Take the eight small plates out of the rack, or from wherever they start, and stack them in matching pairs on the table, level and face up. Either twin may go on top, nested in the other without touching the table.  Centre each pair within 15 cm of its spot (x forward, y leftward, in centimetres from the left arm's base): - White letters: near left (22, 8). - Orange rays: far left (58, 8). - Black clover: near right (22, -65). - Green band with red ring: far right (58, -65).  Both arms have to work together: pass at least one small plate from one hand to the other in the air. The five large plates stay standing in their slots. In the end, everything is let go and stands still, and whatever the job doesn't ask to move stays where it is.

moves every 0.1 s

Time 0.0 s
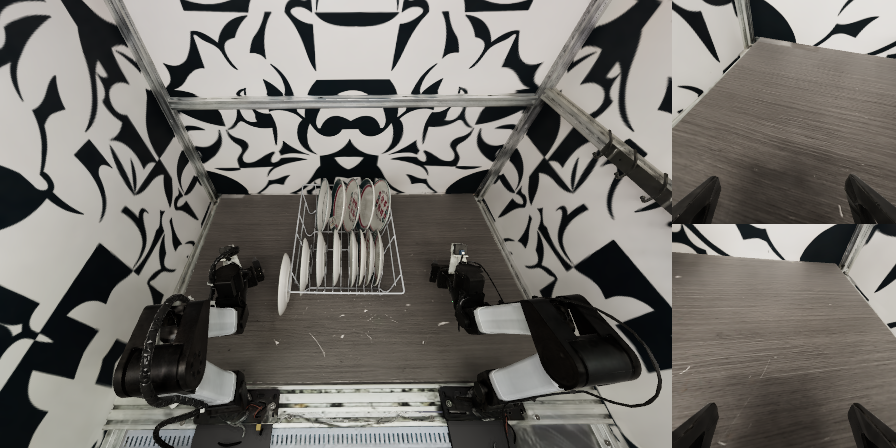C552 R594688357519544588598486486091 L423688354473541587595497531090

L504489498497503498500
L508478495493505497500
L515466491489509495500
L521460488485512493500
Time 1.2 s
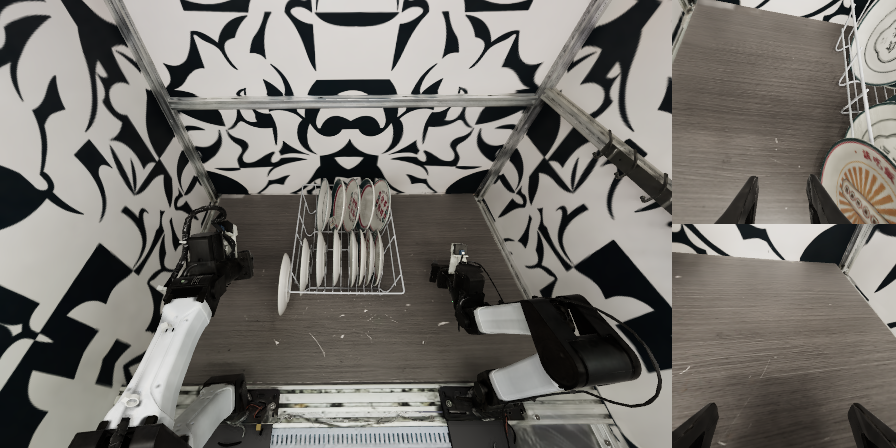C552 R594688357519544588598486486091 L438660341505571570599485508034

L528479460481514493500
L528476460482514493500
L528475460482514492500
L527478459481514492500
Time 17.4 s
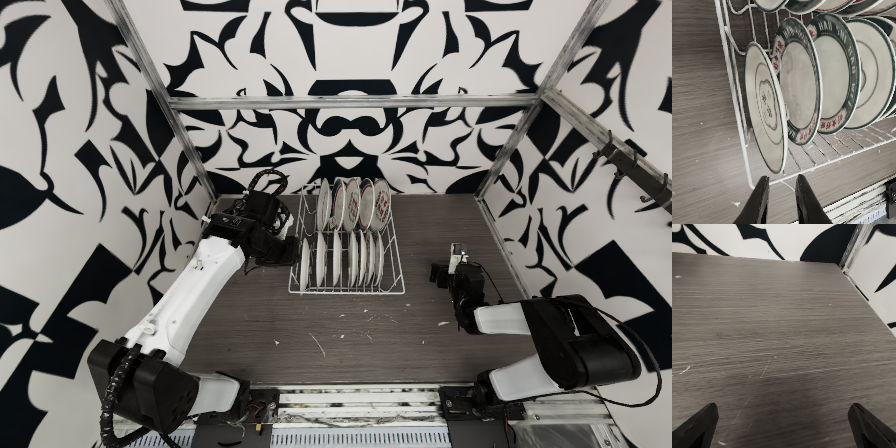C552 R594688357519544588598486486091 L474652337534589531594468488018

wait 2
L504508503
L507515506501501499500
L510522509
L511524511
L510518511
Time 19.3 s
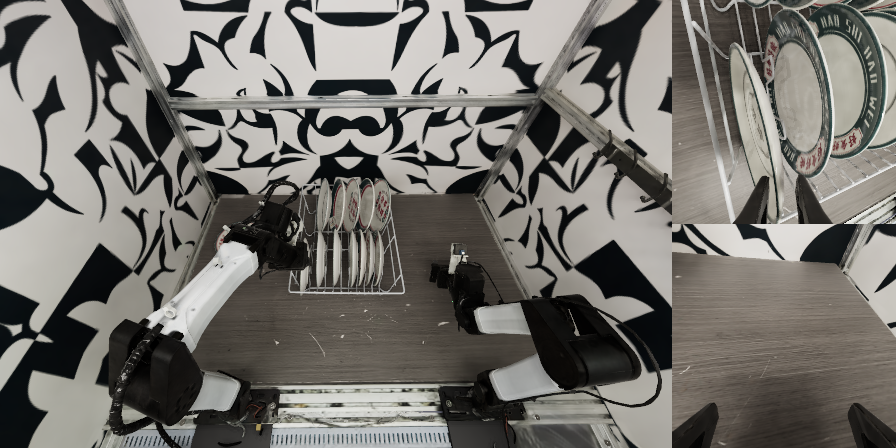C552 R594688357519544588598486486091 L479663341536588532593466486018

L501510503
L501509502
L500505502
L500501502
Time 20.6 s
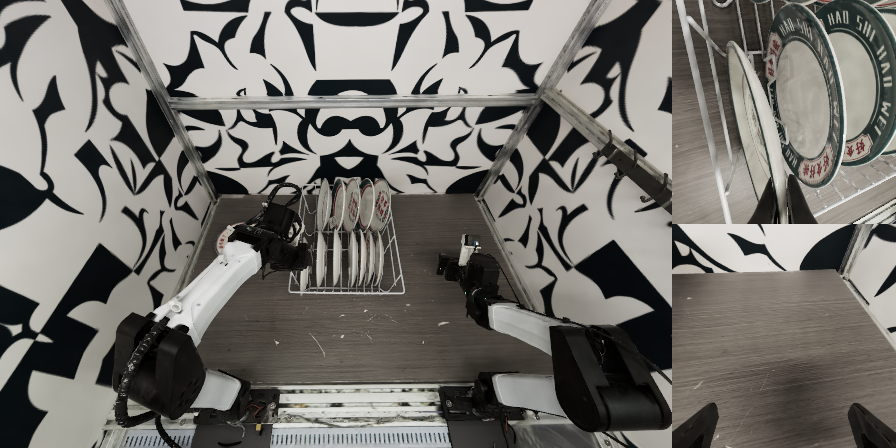C552 R597677359513546588599497487091 L479666342535588531593467487005

R494482487485495527500 L496487505500500495496
R489488479482494528460 L497478505500501494496
R486488474482494529460 L498469505500502494496
R485481470483494530469 L500455504502502496496
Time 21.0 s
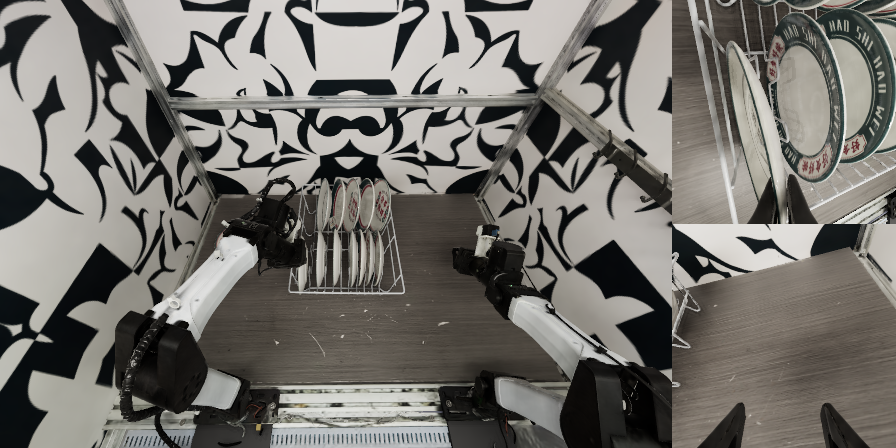C552 R597669355498557582597520489050 L478662343538588529593463490005

R484475468485494530489 L502444503503503497495
R482472465485494530495 L503438501503503497496
R479470464486494531500 L503439498502503497496
R478469463486494531500 L503444496502505500496
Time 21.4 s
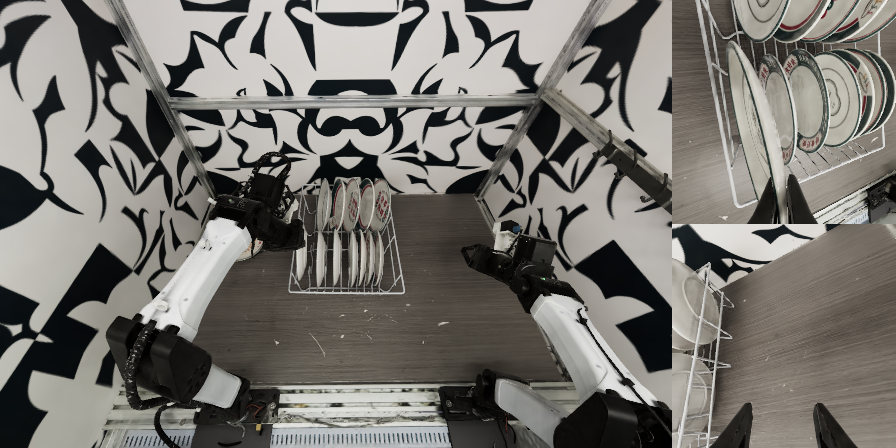C552 R596659349482562576591540488042 L478647346539586532592463489005

R477468463486494531500 L503448495503507503496
R477468463486494531500 L506456498507512508496
R477467464486494531500 L507462500511516511496
R477467464487495531500 L511470500514519513496
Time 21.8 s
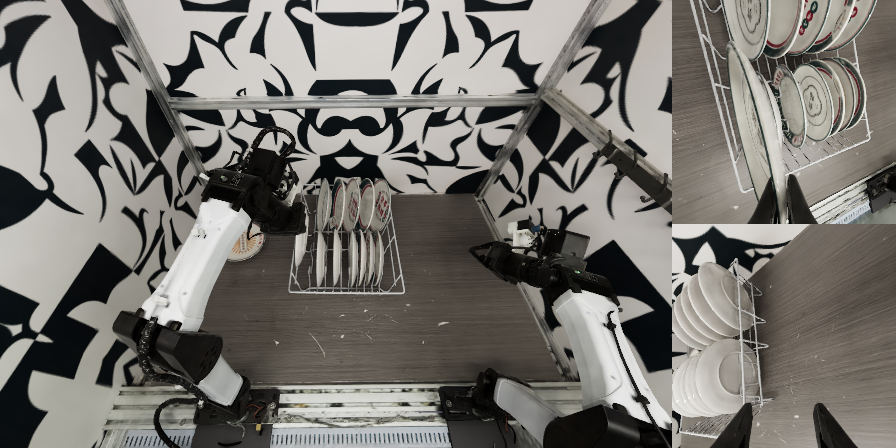C552 R594647340462562569576563484042 L480632347536587534593469478005

R477467464487495532500 L512474503517520514496
R475470466487495532500 L513477505519520514496
R473472468486494533500 L515477508521520514495
R468480477488494530500 L517478510522520513496
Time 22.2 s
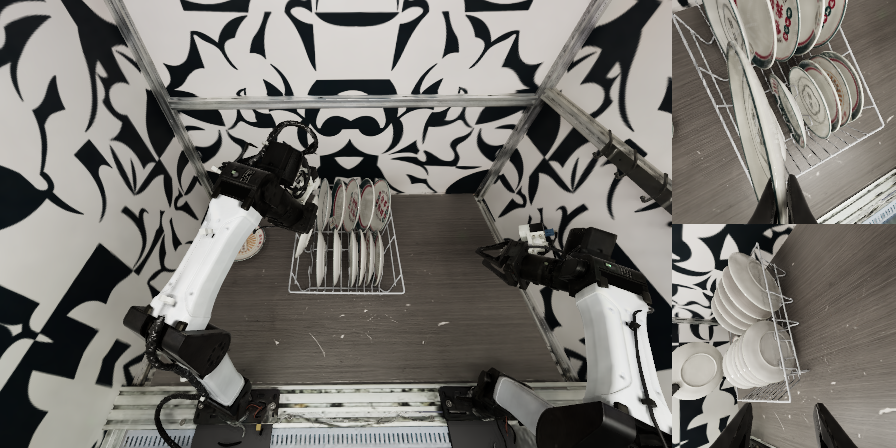C552 R590638333446557562558579478042 L485628347531587538589486457005

R466487486490494527500 L519478512523520513496
R465498498493495520500 L522478514524520512495
R465506507495497514500 L525477516525520512496
R475507507496498509500 L528478516526520511496
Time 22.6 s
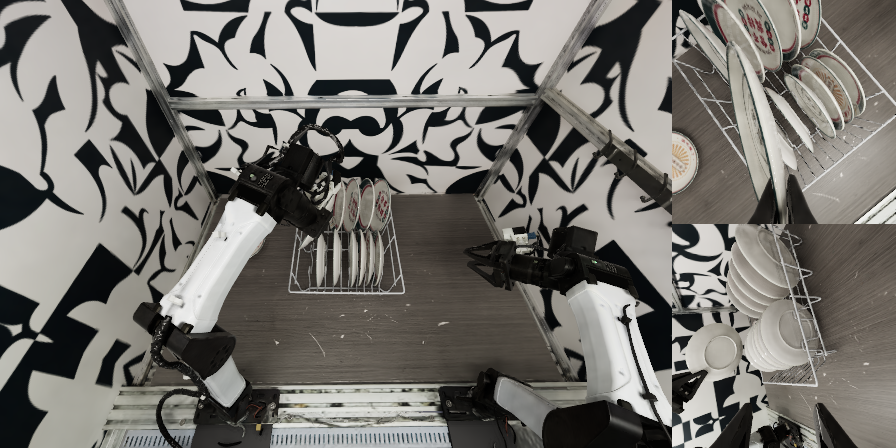C552 R580639332433551554545585474042 L492627347528586543579505439005

R488499505499501506500 L530478515526519511496
R498493503501502503500 L531481514527519511496
R499495500 L532486513526519511496
R498497498 L534491511526518511495
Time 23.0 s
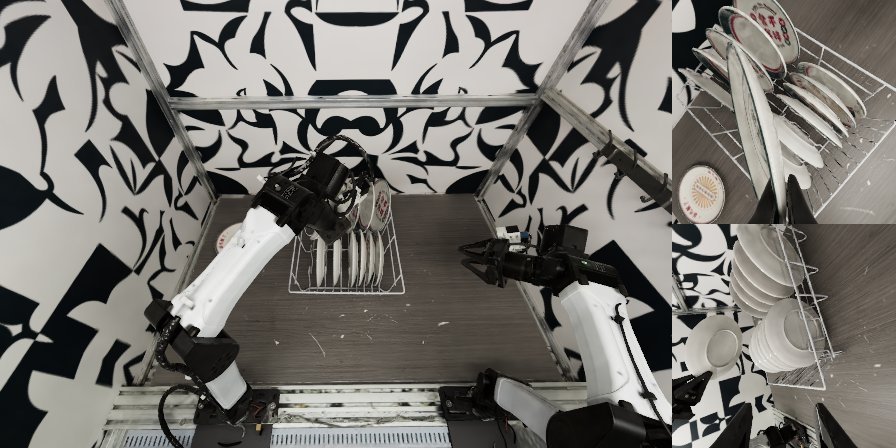C552 R579638334433550555543587474042 L502628348527582550562525426005

R498497497 L535488510527518511496
R498498497 L537485508528517509496
R498499497 L538482507529517508495
R498500498 L538483506530516507496
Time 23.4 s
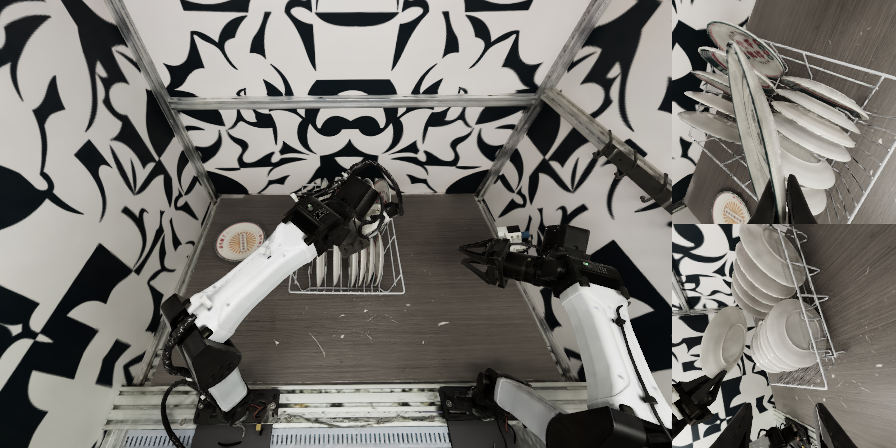C552 R579638334433549555542587474042 L514635346526578557540545420005

R498501498 L538483505530516506496
R499501498 L538482503531516505496
R499500498 L538479502532515504496
L537477501533514502496
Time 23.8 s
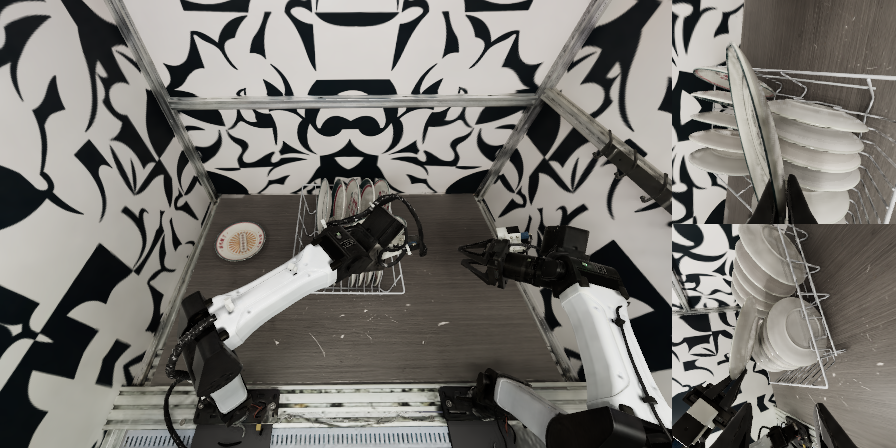C552 R578638334432549555542587474042 L526644343528572563515562423005

L537475500533514501496
L536475499532513500496
L534473499531512498496
L527469501525508496496
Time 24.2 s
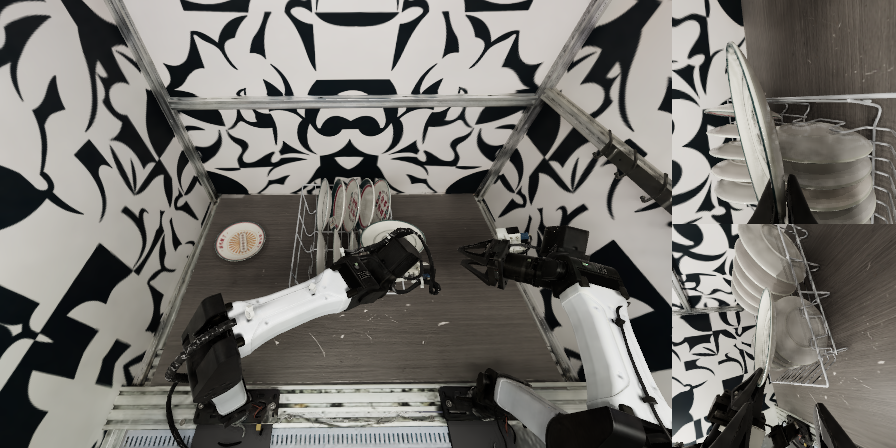C552 R578638333432549555541587473042 L536650339533562571494577436005

L523468503523506495496
L520471503520505494496
L519477503519505495496
L517479502517504495496
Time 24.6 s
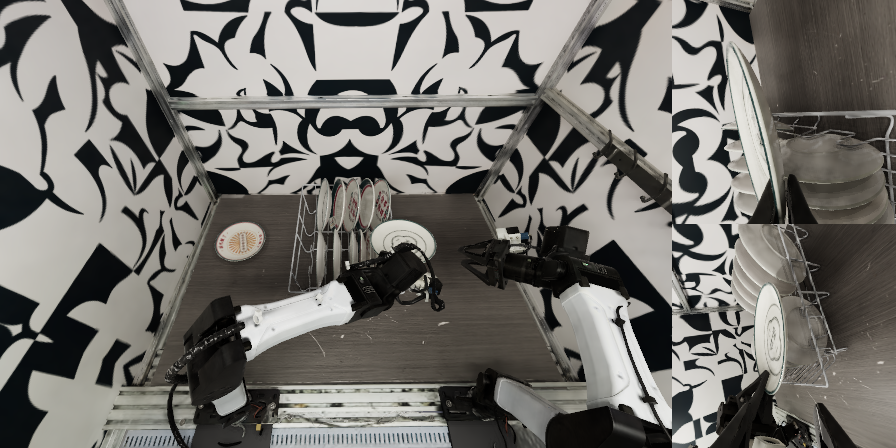C552 R578638333432549555541587474042 L541651338537554575486583446005

L515476503515503494496
L514476504513501494496
L513478505512501494496
L512481504511501494496
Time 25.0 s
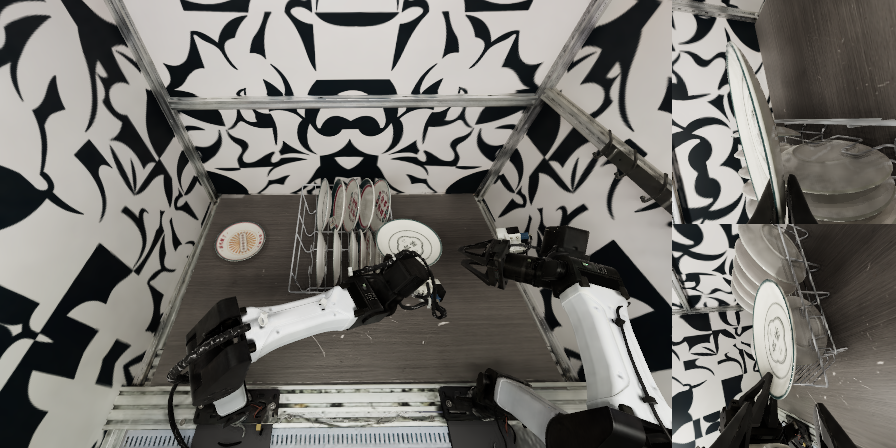C552 R578638333432549555542587474042 L543652337540550577483586453005

L512483503511501494496
L512483502510501494496
L511481503510500494496
L509478504509499493496
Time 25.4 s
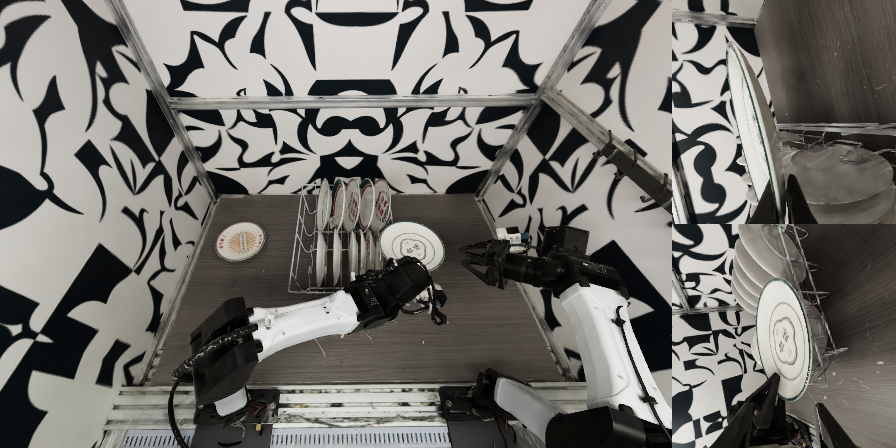C552 R578638333432549555542587474042 L545654336541549577479587456005

L506476506508498492496
L505476506507498492496
L504477506506498492496
L504477506506498492496
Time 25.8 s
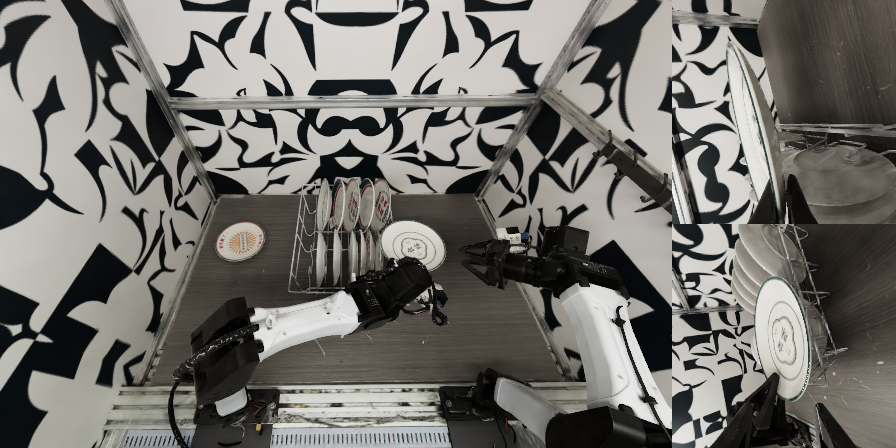C552 R578638333432549555542587474042 L546653336541547578479588458005

L504479505506498492496
L504481504505499493496
L503485502503499494496
L502490500502500496496
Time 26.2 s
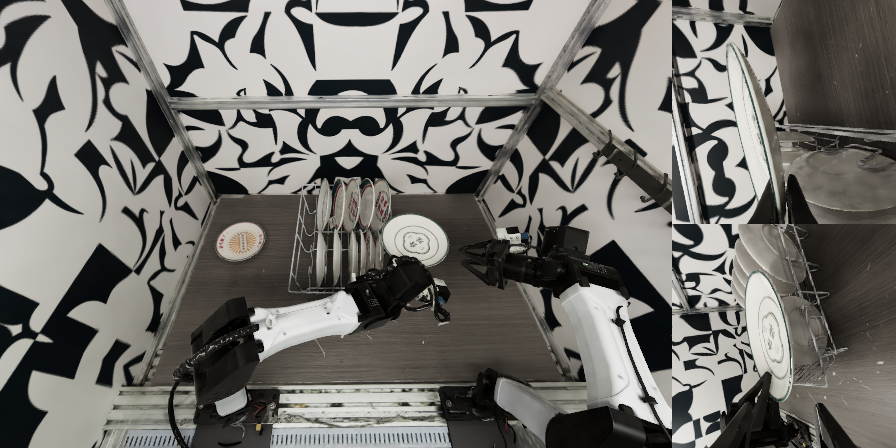C552 R578638333432549555542587474042 L547650338542542581484591461005

L501493499
L500495499
L499497498
L499498499
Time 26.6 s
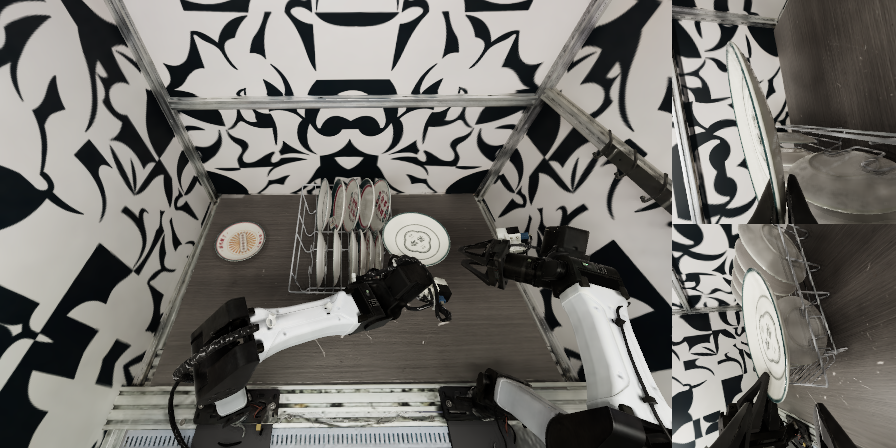C552 R578638333432549555542587474042 L547649338542540581485591462005

L499497499
L499496499
L499496499
L499497499
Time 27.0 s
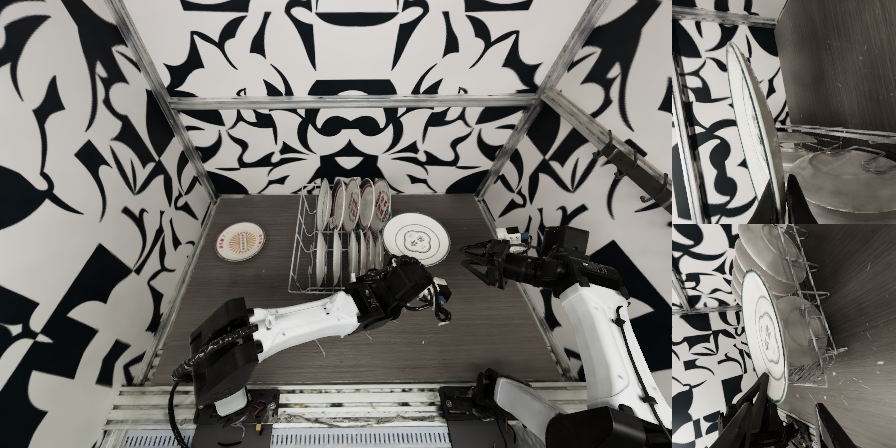C552 R578638333432549555542587474042 L547649338543540581486591462005

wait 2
L500502499
L500502500
L500502500
R493504505 L500502500
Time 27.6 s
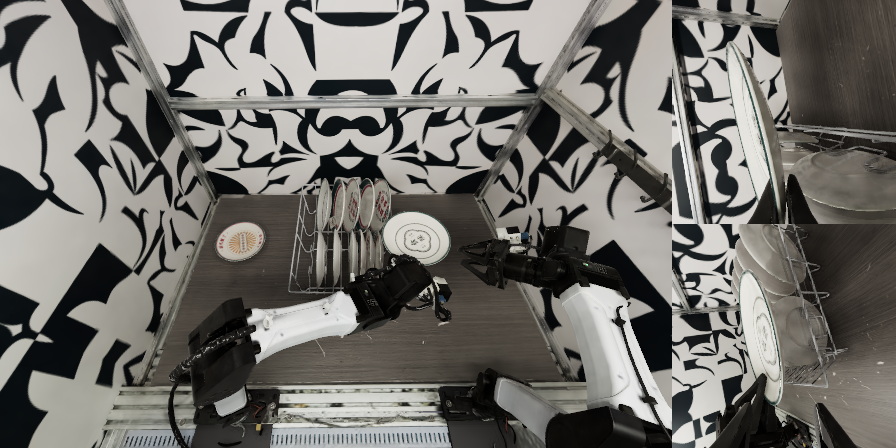C552 R578638333432549555542587474042 L547648338543540581486592462005

R487508509501500501500 L500502500
R483513513 L500502500
R484518514 L500502500
R490515514499503500500 L500502500
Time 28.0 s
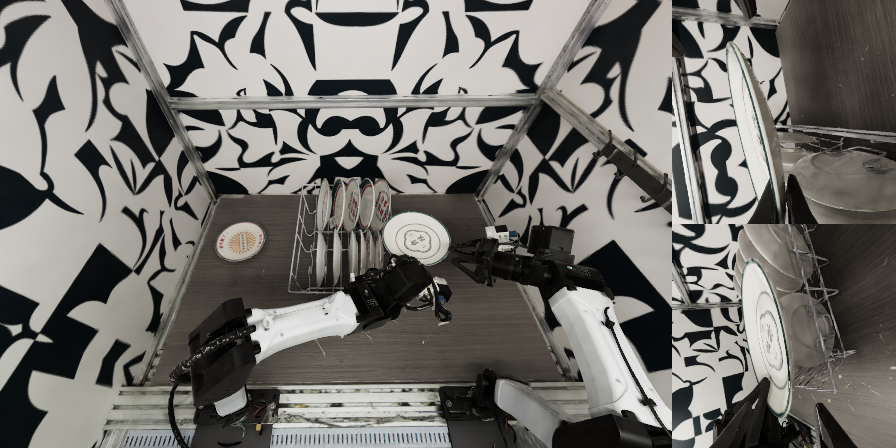C552 R573639335430547554541588476042 L547648337543540581486592462005

R494513514499504500500
R495513513499504499500
R495514511499503499500
R495514510
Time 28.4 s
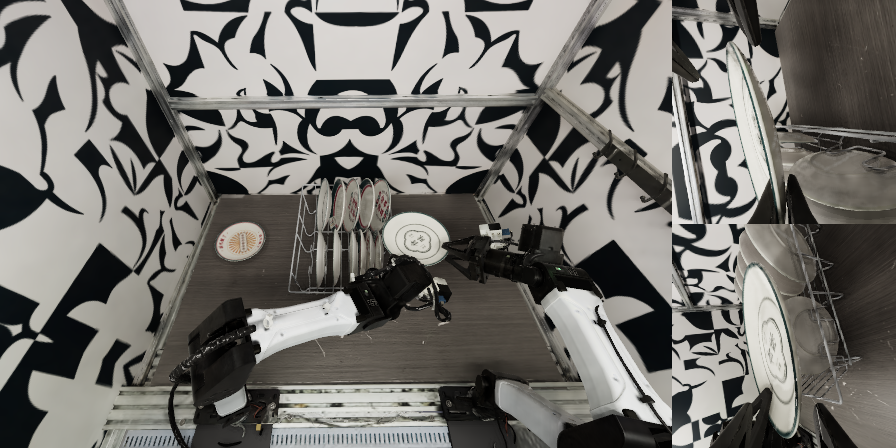C552 R570640338431546555541588477042 L547648337543540581486591462005

R496515509498502499500
R495515509498502499500
R495516509497502500500
R497517508497502500500
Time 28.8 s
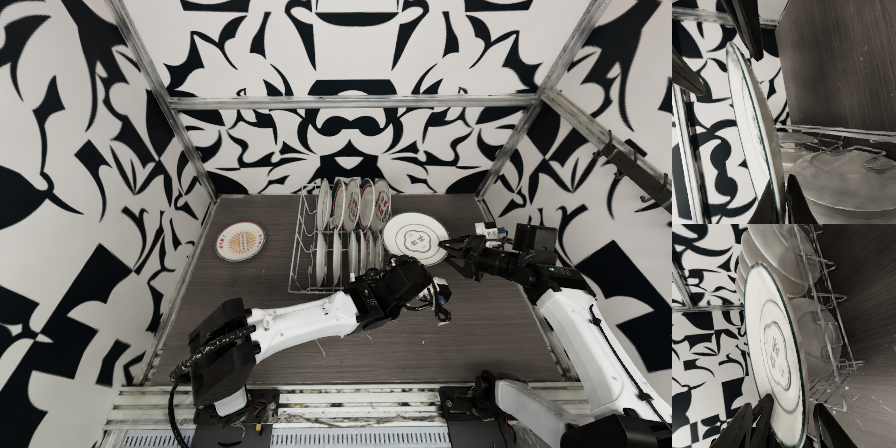C552 R568641340430546556541589478042 L547648337543540581486591462005

R499516507497503499500
R500515505497502499500
R500513504497502499500
R501514503497502499500
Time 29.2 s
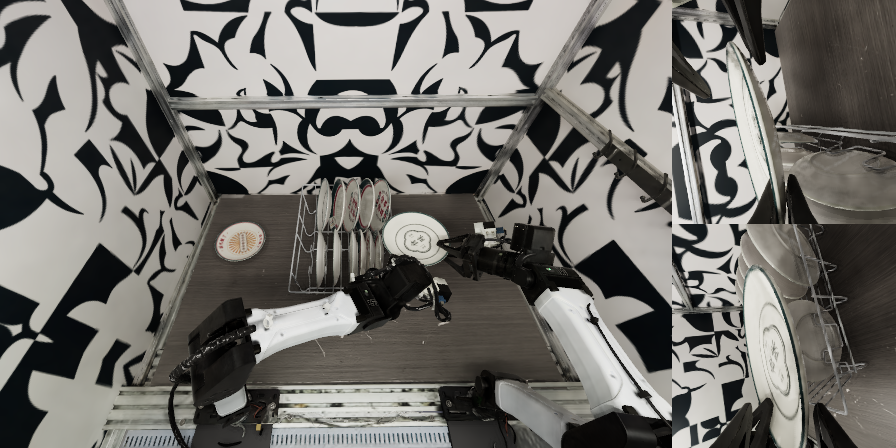C552 R568642341431546556540589478042 L547648337543540581486591462005

R501514503496502499500
R501512503497501499500
R500507502
R500503501
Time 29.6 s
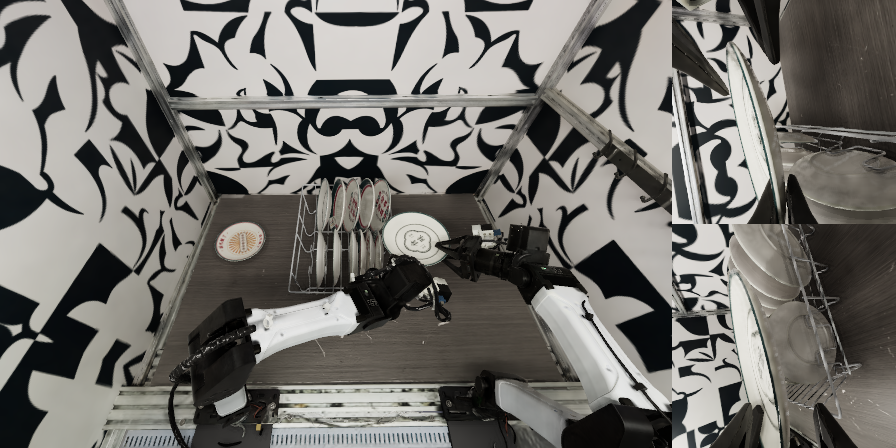C552 R568645341432548556541588475042 L547648337543540581486591462005

hold
hold
hold
R500500499500500501460
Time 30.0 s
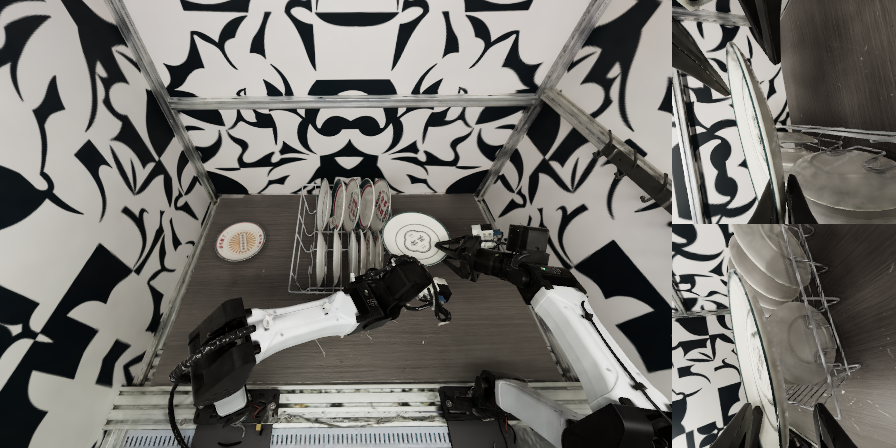C552 R568645341432548556541588475031 L547648337543540581486591462005

R500500499500500501460
R500499499500500501480
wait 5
R499499499
hold
L500500500500500501522
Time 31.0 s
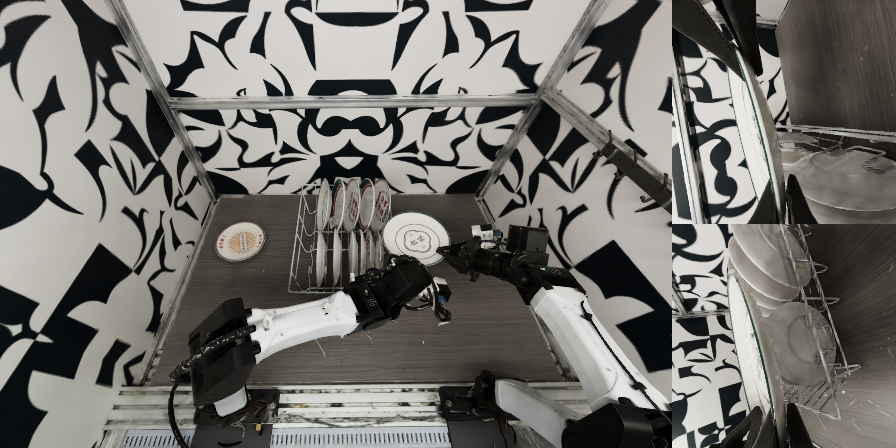C552 R568645341432548556541588474005 L547648337543540581486592462007

L500500500500500500522
L500501500500500501516
R499494502 L499503499
R499493503503499500496 L499504499
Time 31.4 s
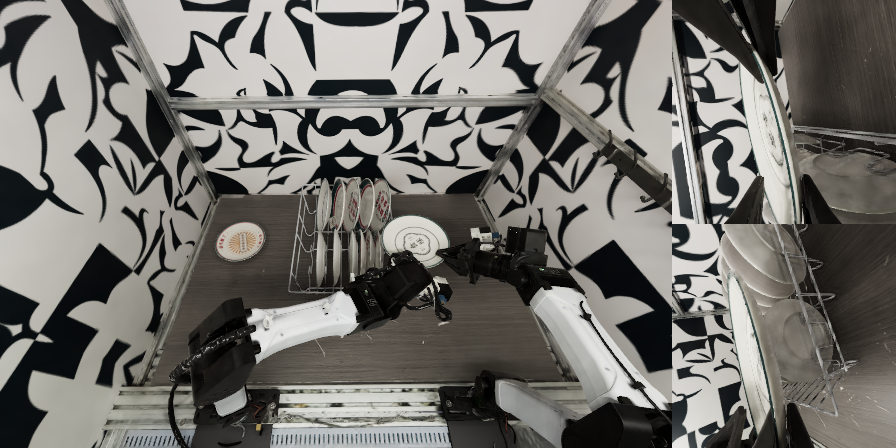C552 R568647341432549555540587472005 L547647338544539581487592463025

R500493503503499500496 L499504499
R500493503503500500495 L493499490
R499493503503499500496 L488494480
R499493502503499500496 L485490472
R500494502 L481487469
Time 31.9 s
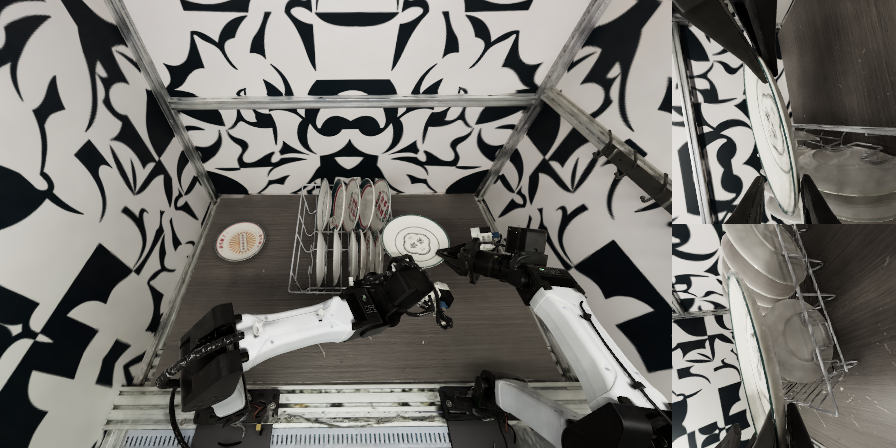C552 R568646341432549555540587472005 L546644332544539581485592464025

R510500503501500499496 L484495480
R520508504500500498496 L488503491498498501500
R530517500497500498496 L491511498497498502500
R533526493494499499496 L493515498497498503500
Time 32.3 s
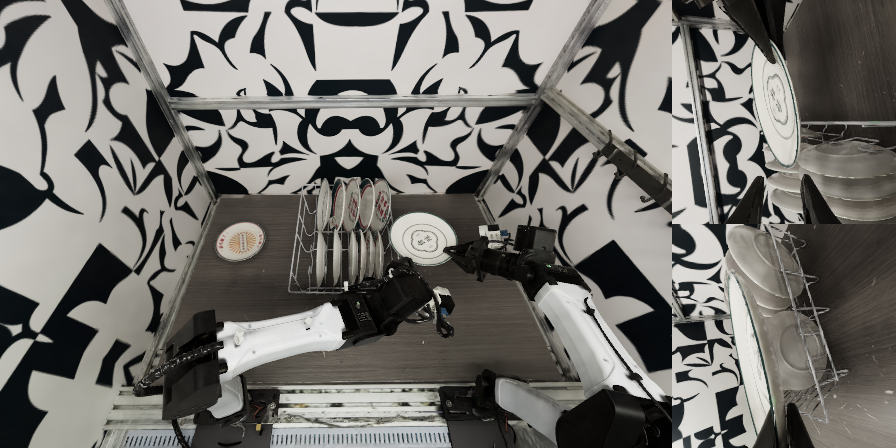C552 R576648343435549558542587473005 L544640328545538581487593465025

R529531483493497500496 L489514500495497500500
R525530477494496501496 L485513501492495497500
R520531472495495502496 L477511503488492492500
R517534469495495504495 L472505505486490487500
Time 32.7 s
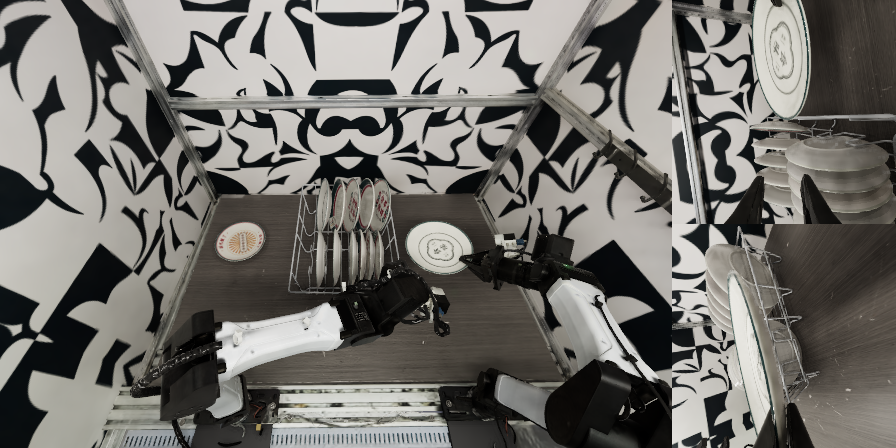C552 R588654340438552558545585472005 L540643329542542581491590458025

R513539466494496506496 L467504506484488483500
R510541464493496507496 L467506505482488482500
R506541463493496508495 L468510504481488482500
R503539463494496508496 L469512503480488483500
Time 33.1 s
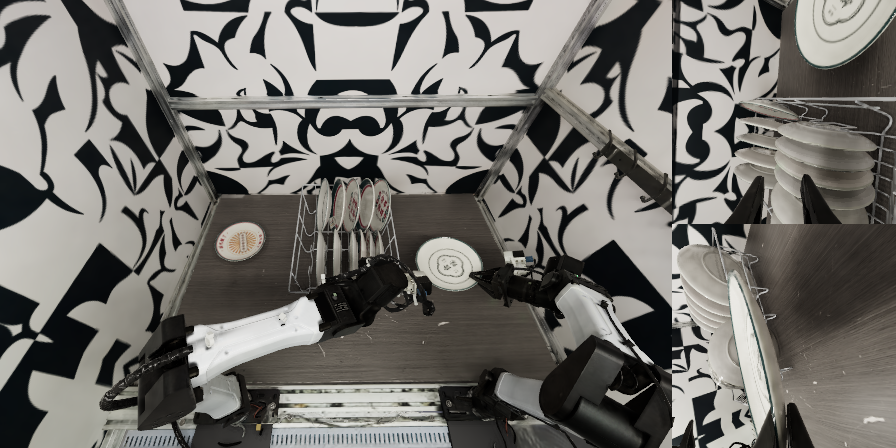C552 R596665333439555557546583470005 L529642332539545580513583446025

R498539462494495509496 L469513501479488483493
R494538461495495509495 L470513500479488483493
R490538461495495510495 L470513499479488483495
R486538461495495510495 L470514499479487483500
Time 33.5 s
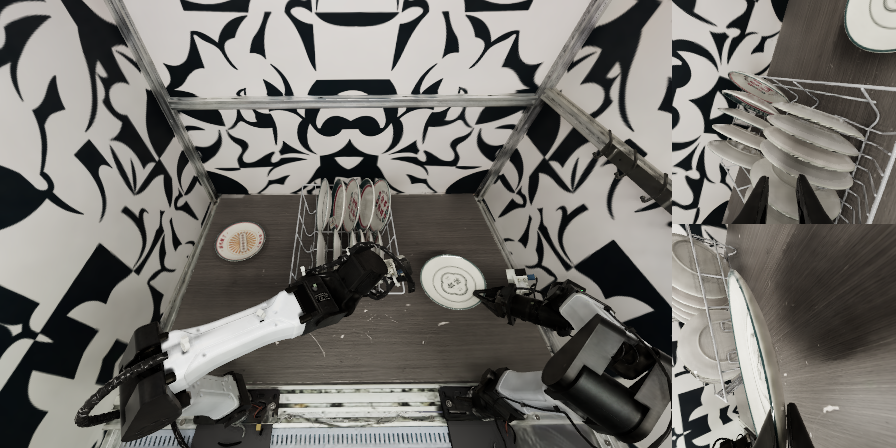C552 R601678325438556556548583470005 L520643334536552577535569437018

R483538463494495510495 L471514498479487483500
R481538464494496509496 L471514497479487483500
R481539470494497509496 L471514496479488483500
R482540476495498508496 L472514496480488483500
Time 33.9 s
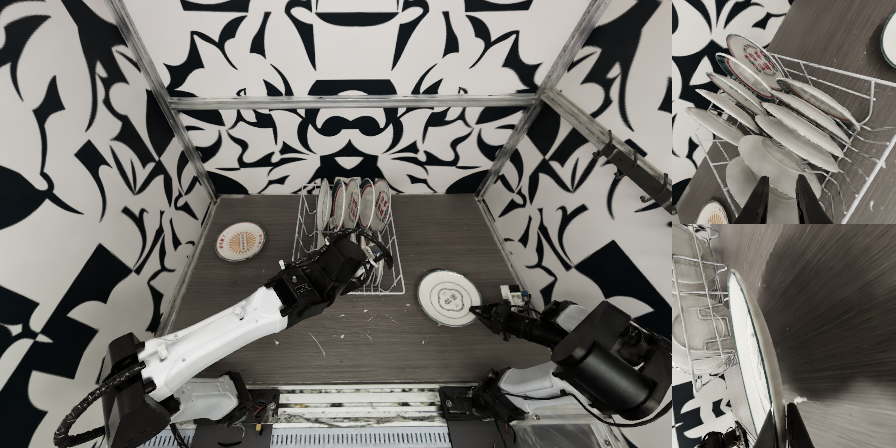C552 R600688318436555554547583471005 L511644335535558574553553434018

R483535482495498508496 L473514496480488483500
R484529485495499507495 L474514495480488483500
R485517487494499507495 L474514494479488482500
R484509486493500509495 L474514493479488482500
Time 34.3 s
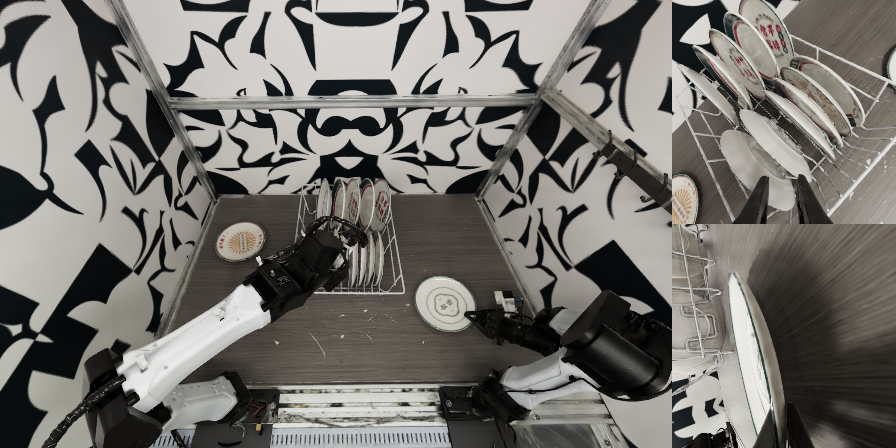C552 R600696318435554554548584474005 L500645336534563569573529438018

R484507485492500508522 L475513493479488482500
R483507484491500508522 L477513492479488483500
R489505478491500508516 L478513492479488483500
R493504471490500510500 L478514491479488483500
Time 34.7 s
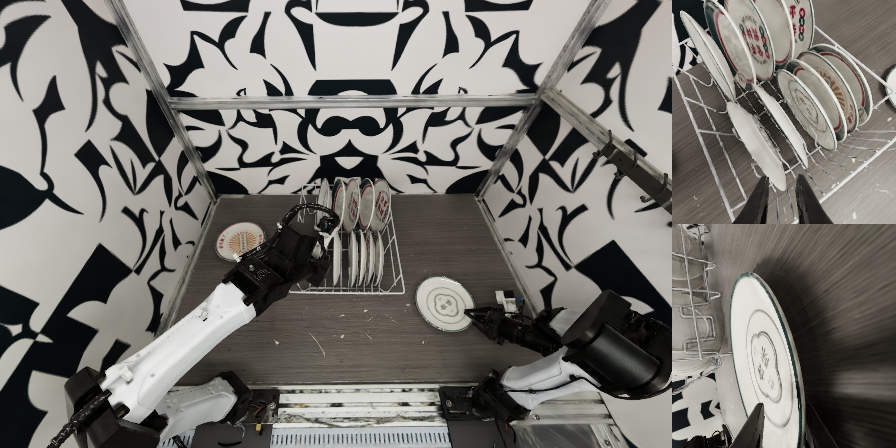C552 R601697317437553556549584475025 L492646336536568564585506447018

R497497469489499510500 L478514491479488482500
R498488471490497509500 L479514491480489482500
R495475474491496508500 L483515492480489482500
R490469474491496509500 L487515492480490483500
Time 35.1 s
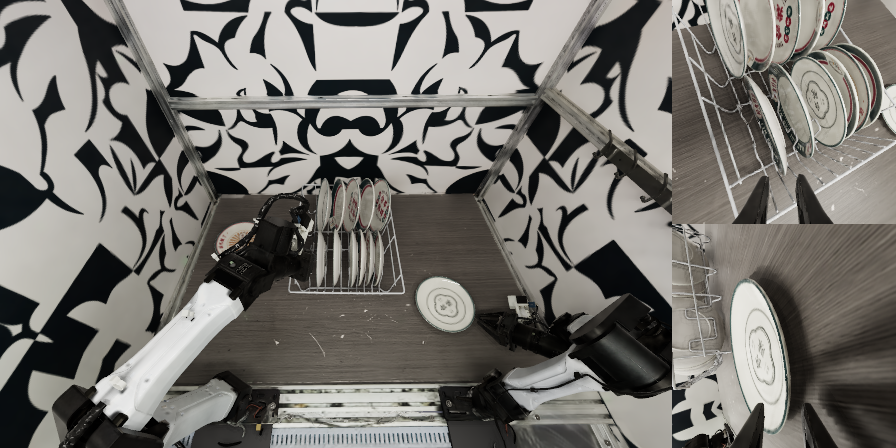C552 R607694314438554557548583473025 L483648337538571559591483462018

R484472477491496510500 L494514492484493487500
R481480480491496510500 L501519496485495488500
R479489482490497511500 L505523500487496489500
R480494484490498511500 L505523502488496491500
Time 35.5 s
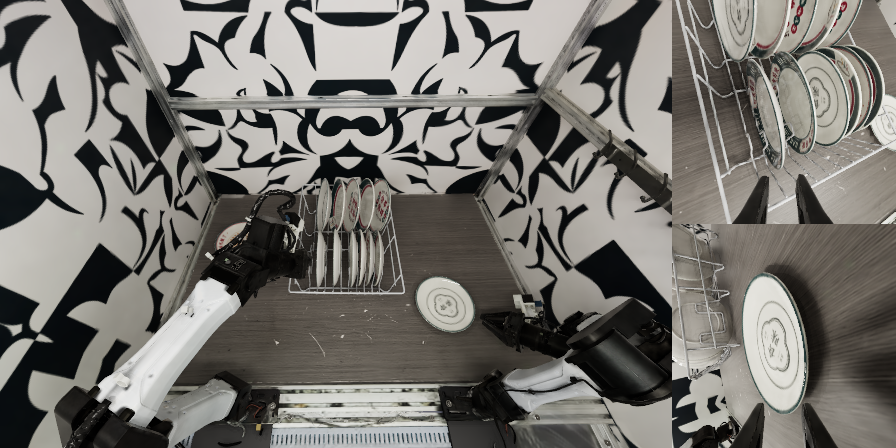C552 R607689312436554555548584474025 L482651337541573554591470472018

R482495485491498510500 L508521505492498494500
R484495486492498509500 L510516505495500496500
R484495487492498509500 L510514505497501497500
R485496488493499508500 L509515505497501498500
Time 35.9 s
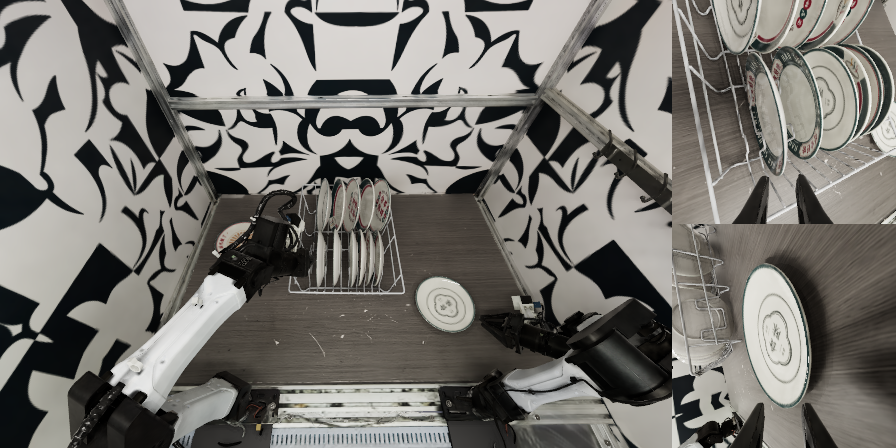C552 R606689311435554553547584472025 L483655339542574553591466475018

R487496491494499507500 L508515504497501498500
R490497493495500506500 L508515504498501498500
R492497495497500505500 L509515503498502498500
R495498497498500503500 L508513502498502499500
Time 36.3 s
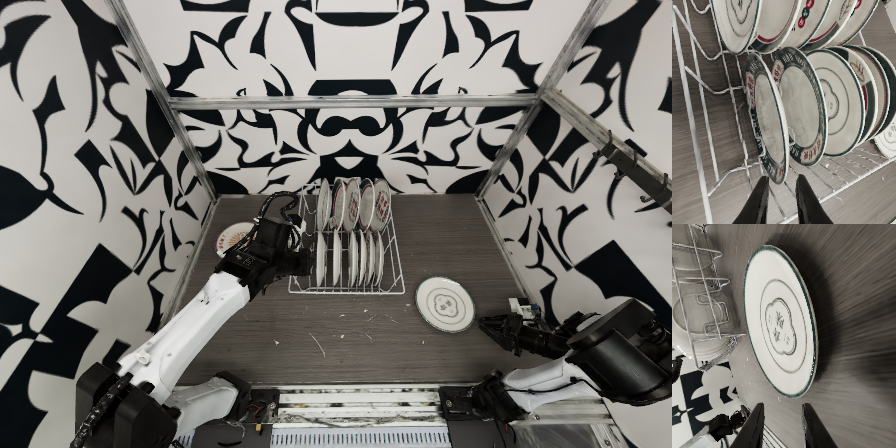C552 R603688309432553550543585469025 L484657340542573553591465476018

R497499499 L507510501498502499500
L506509499497502499500
L504508499497501499500
L504509498497502499500
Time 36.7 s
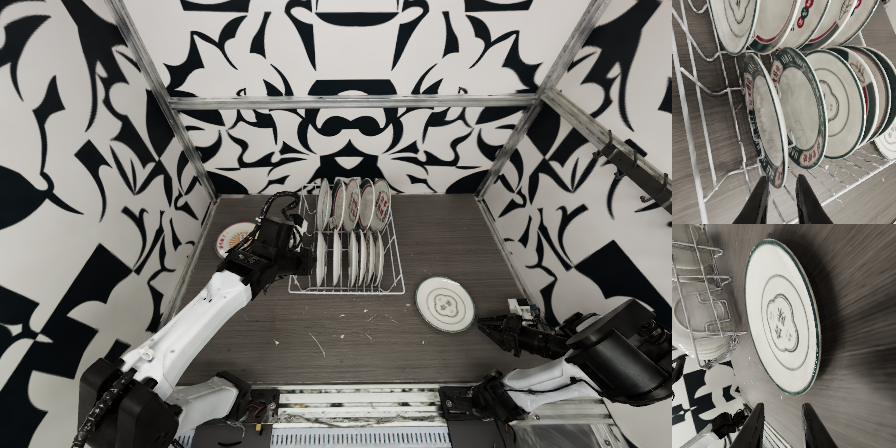C552 R603688308431553550542585468025 L485658341543574553590465476018

L504507498
L503505498
L502502499
hold
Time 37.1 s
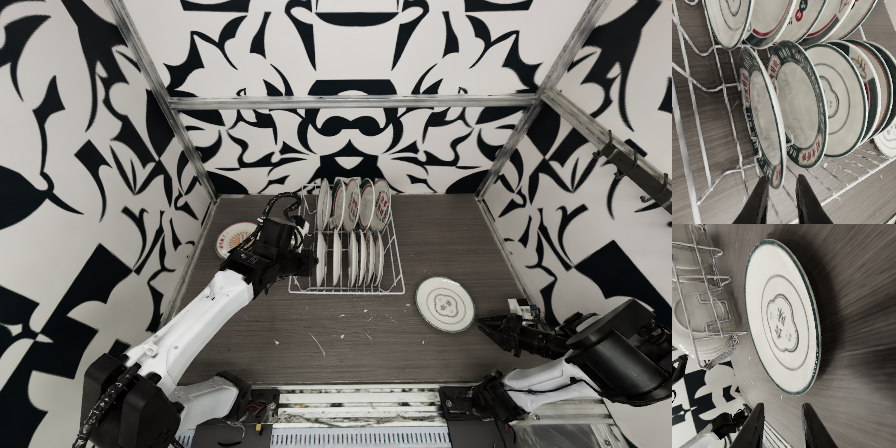C552 R603688308431553550542585468025 L485659340544574551590464475018

hold
hold
hold
L503508503
L506514505
